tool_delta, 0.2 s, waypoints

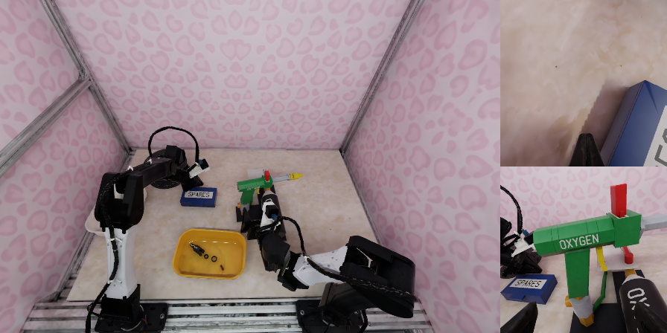R 46 661 385, -23 7 97, 96 20 21, 88. L -200 791 594, 56 78 27, 43 0 -90, 2. Camera 828, 2 75 66, 100 -3 0

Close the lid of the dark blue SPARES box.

R500500500500500500501 L513499498498505502501
